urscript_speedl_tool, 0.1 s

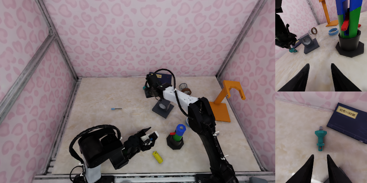R 80 800 646, -18 78 60, 96 0 28, 33. L 78 796 344, 70 26 67, 55 41 -73, 55. Camera 871, 0 78 63, 100 0 0

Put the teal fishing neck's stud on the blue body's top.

speedl(in_tool([-0.023, 0.001, 0.019, 0.00, -0.03, -0.02]), a=5) # right
rq_move(166) # right
speedl(in_tool([0.000, 0.000, 0.000, 0.00, 0.00, 0.00]), a=5) # left
rq_move(105) # left
